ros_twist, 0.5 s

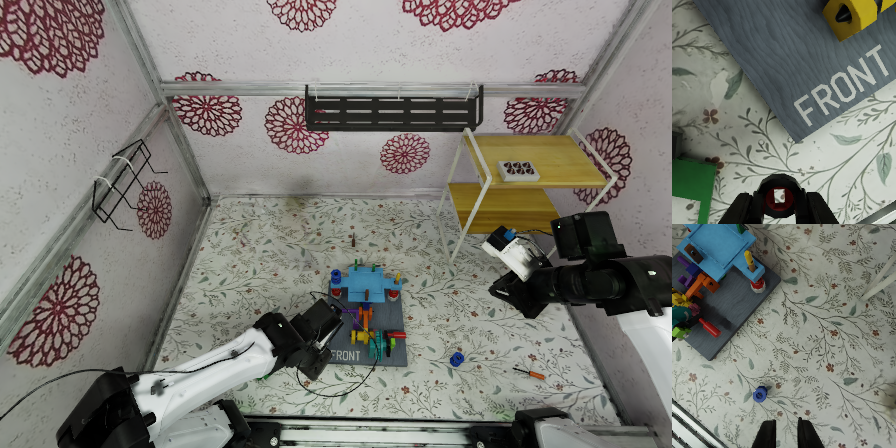R 227 -230 285, 41 32 -86, 62 -78 0, 15. L 159 139 78, 20 -15 -97, -60 -80 0, 29. Camera -74 76 833, 65 2 -76, 2 -100 -1

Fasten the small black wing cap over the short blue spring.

right_twist: {linear: {x: 0.000, y: 0.000, z: 0.000}, angular: {x: 0.00, y: 0.00, z: 0.00}}
right_gripper: {position: 0.015}
left_twist: {linear: {x: 0.096, y: -0.019, z: 0.056}, angular: {x: -0.01, y: 0.01, z: -0.47}}
left_gripper: {position: 0.000}
